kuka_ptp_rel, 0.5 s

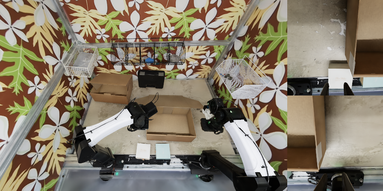R joints 4 59 62 -84 1 5, 163 -293 181, 13 0 -99, -4 -100 -1, 23. L joints -55 85 79 -79 -6 -54, 171 97 179, 12 0 -99, -3 -100 -1, 23. Camera -103 47 878, 59 4 -80, 2 -100 -4

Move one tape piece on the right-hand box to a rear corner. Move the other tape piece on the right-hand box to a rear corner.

R: PTP_REL {A1 10.15, A2 1.29, A3 -3.09, A4 4.04, A5 1.07, A6 10.18}
R: GRIP(24.0)
L: PTP_REL {A1 -2.73, A2 4.41, A3 0.92, A4 3.11, A5 -0.19, A6 -2.72}
L: GRIP(24.0)
